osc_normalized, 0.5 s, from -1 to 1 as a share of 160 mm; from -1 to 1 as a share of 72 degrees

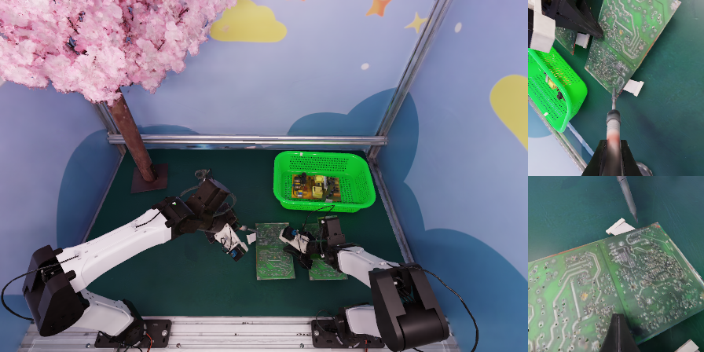R 236 -142 49, 28 73 -62, 94 -35 1, 0. L 253 19 175, 30 -49 -82, -43 70 -57, 13. Camera -125 -54 879, 63 -1 -77, 0 -100 1

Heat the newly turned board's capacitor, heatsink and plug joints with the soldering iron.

[0.000, 0.000, 0.000, 0.000, 0.000, 0.000, 1.00, 0.005, -0.004, -0.075, 0.023, 0.017, 0.002, 1.00]
